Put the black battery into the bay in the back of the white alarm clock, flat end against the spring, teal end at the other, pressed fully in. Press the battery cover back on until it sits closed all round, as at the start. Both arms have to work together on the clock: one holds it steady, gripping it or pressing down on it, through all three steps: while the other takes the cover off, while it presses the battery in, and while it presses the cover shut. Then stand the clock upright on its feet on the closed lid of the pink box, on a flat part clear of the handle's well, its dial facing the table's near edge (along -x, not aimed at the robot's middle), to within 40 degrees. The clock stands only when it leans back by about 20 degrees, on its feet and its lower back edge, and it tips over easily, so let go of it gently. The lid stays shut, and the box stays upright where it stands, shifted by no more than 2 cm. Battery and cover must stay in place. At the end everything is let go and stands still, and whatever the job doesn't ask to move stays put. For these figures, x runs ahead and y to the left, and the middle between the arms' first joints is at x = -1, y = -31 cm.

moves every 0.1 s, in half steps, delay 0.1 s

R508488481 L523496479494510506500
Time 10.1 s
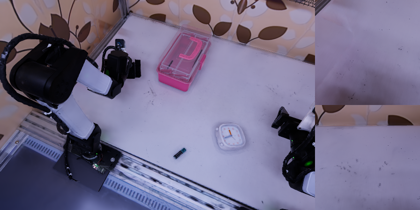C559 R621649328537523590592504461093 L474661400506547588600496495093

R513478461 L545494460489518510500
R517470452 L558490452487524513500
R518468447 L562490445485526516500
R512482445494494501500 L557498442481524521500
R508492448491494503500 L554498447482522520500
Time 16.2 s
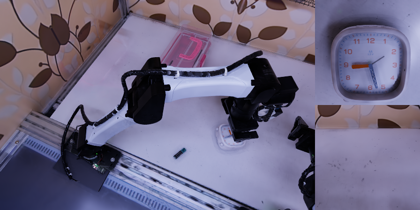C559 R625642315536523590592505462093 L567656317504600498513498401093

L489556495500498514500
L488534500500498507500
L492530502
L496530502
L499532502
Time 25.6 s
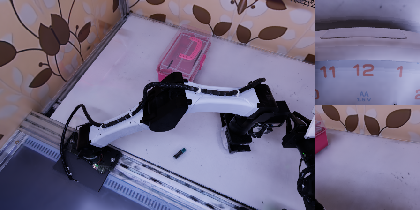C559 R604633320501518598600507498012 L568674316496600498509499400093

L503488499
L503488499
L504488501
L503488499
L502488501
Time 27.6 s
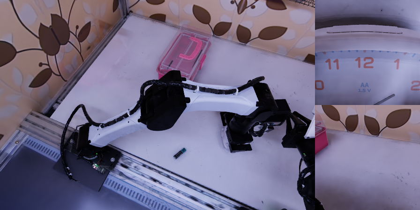C559 R604633320501518598600507498012 L569672316499600499511499401093

L498510499502502501460
L499510502502500501460
L499510502502500501460
L499510502502500501460
L499510502
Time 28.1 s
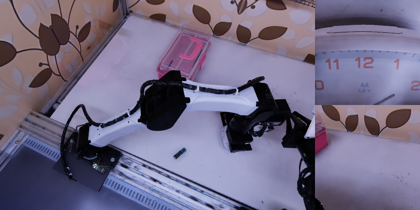C559 R604633320501518598600507498012 L569672316499600499511499401092

L499510502
L500510500
L500510500
L500510500
L500510500
L500510500
L500510500
L500508500
L500508500
L500508500
L500508500
L500508500
L500508500
L500508500
L500508500
L500508500
L498504499
L498502499
L500498500
L498496499
L498492499
L498490499
L498490499
L498490499
L498490499
L498490499
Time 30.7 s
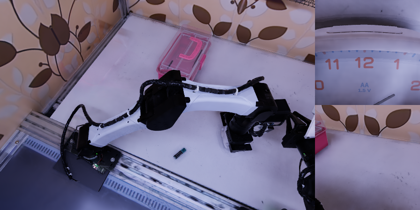C559 R604633320501518598600507498012 L569672316499600499511499401092

L498490499
L498490499
L497490501
L497492501
L500492500
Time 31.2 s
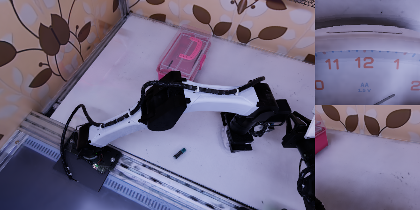C559 R604633320501518598600507498012 L569672316498600499511499401092

L500492500
L500492500
L502492501
L502494501
L503494499
L503494499
L503494499
L503494499
L502494501
L502494501
L500496500
L500496500
L500496500
L500496500
L500496500
L500496500
L500492500
L500488500
L500478500
L503468499
L499444502495498492490
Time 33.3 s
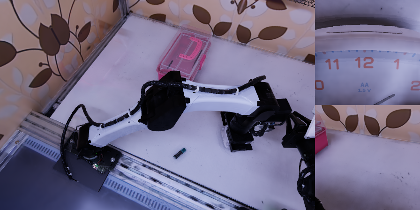C559 R604633320501518598600507498012 L569670316498600499511499401092

L492426505492496487490
L486420507488494485490
L478420512478488479490
L470430524471482474490
L469448530464476472490
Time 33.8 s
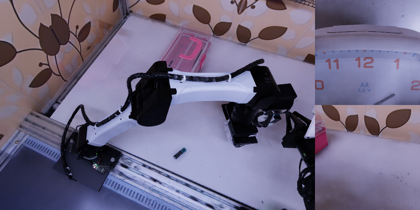C559 R604633320501518598600507498012 L565655316508599492514491401092

L480454530460474467490
L492458523457474463490
L495458518456476462490
L495456516457478460490
L496452517455478459490
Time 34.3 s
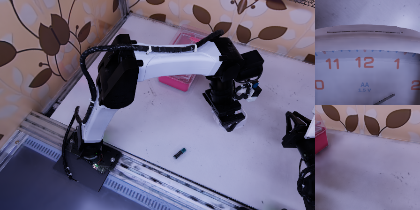C559 R604633320501518598600507498012 L557647324527593474529467410092

L496448517456478457490
L496446517455478456490
R472486503503486499500 L496448517456480457490
R444474509504474501500 L497448515458482458490
R441470510504472501500 L505456510465486465490
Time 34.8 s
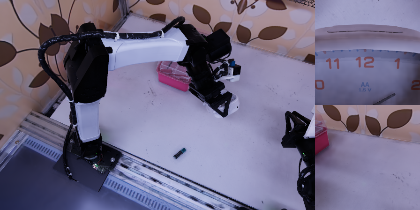C559 R601632320497517598600507502012 L551638329549578461535441427092

R431464510506466499500 L503456509467488467490
R425466509504462501500 L500454512466488464490
R432474506503466499500 L496460509469488468490
R427474505502464501500 L493454515470488466490
R424476508502462501500 L495448516467488462490
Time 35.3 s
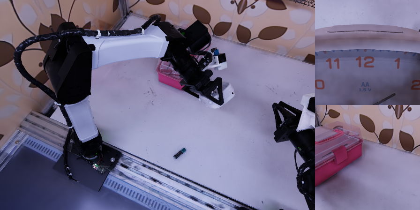C559 R588624323477512597597506523012 L548633333564563456534426442092

R432478506502464501500 L497452512471490467490
R429474506503462499500 L495450516470488466490
R426468507504462501500 L494446517469488463490
R432468506506464499500 L493454515472490465490
R429466506506464499500 L491448518472490463490
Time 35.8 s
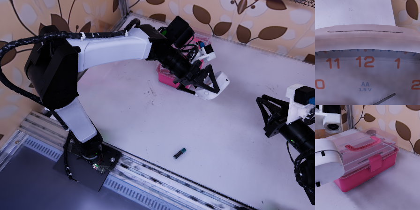C559 R574619326454510588589506545012 L544627337577546456530413461092

R426464504508462498500 L490444520471490460490
R433468504507466500500 L489448517475492465490
R432466506507464500500 L487442520476492463490
R428464508507462500500 L487438520476492463490
R431466507508464498500 L485444516480492465490
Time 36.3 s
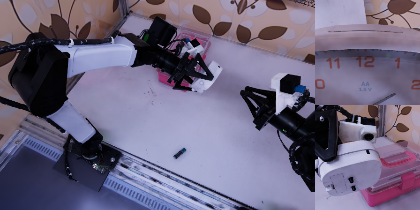C559 R561613328436508577577504564012 L541621341588527460521404481092

R433474511507472500500 L485444516481494466490
R440482516506478499500 L487446513486496467490
R444488521503482499500 L485448512489496469490
R457490522503488499500 L486454510491498473490
R466490519504492501500 L487456506496498476490
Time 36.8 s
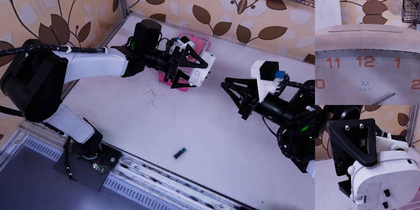C559 R549609332425506565566502575012 L538616345593511465511401497092

R481492511 L489462502501500479490
R490494508 L486466503501500479490
R499496504 L484470506499498480490
R501498506 L483472508499496480490
R501500506 L483474508498496482490
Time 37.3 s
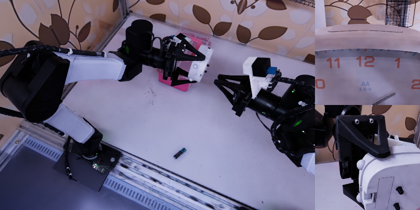C559 R546608333423505563563501577012 L537612346595502469503400504092

R502500504 L483474508498496482490
R502500504 L483476511498494482490
L487484508498496484490
L491492506503496488490
L494498506504498491490
